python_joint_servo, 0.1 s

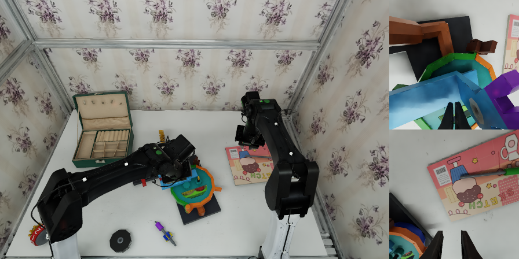R joints 5 113 109 -78 3 19, 402 -273 164, 16 -3 -99, -24 -97 -1, 22. L joints -49 109 90 -47 -3 -59, 303 -32 118, 31 -26 -91, 13 -94 31, 1. Camera -113 -62 867, 65 -1 -76, 0 -100 2
right.servo_j([0.083, 1.975, 1.899, -1.358, 0.060, 0.338])
right.gripper.move(0.022)
left.servo_j([-0.863, 1.904, 1.564, -0.820, -0.061, -1.030])
left.gripper.move(0.001)

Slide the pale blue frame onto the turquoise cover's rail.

left.servo_j([-0.863, 1.914, 1.566, -0.806, -0.059, -1.033])
left.gripper.move(0.002)
